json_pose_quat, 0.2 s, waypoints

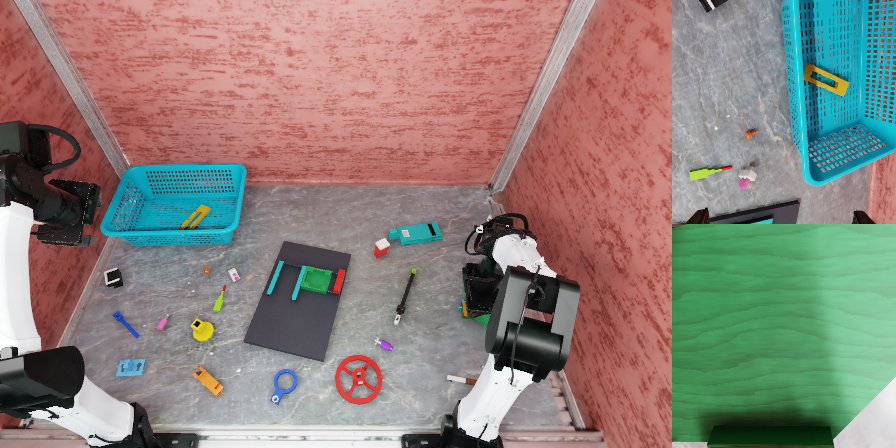R 311 -397 54, -1 4 -100, -99 10 2, 61. L 325 382 334, 47 11 -88, 88 -7 46, 61. Camera -123 -66 882, 63 -1 -78, 0 -100 1
{"right": {"position": [0.311, -0.397, 0.054], "rotation": [0.009, -0.670, 0.742, 0.019], "gripper": 0.061}, "left": {"position": [0.325, 0.382, 0.334], "rotation": [0.126, 0.699, 0.671, 0.212], "gripper": 0.061}}

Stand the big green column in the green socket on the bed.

{"right": {"position": [0.313, -0.394, 0.042], "rotation": [0.004, -0.670, 0.742, 0.023], "gripper": 0.046}, "left": {"gripper": 0.060}}
